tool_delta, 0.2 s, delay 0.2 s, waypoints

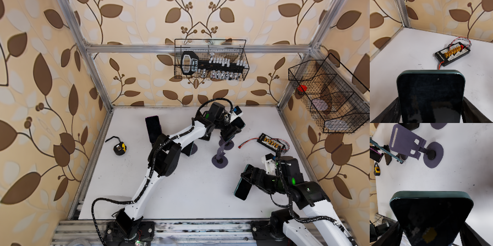R 273 745 332, -52 71 48, 76 63 -12, 71. L 262 739 619, 83 48 29, 32 1 -95, 71. Camera 885, 0 76 65, 100 0 0

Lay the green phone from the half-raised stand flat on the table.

R499500501500500500459 L572518438505501499459
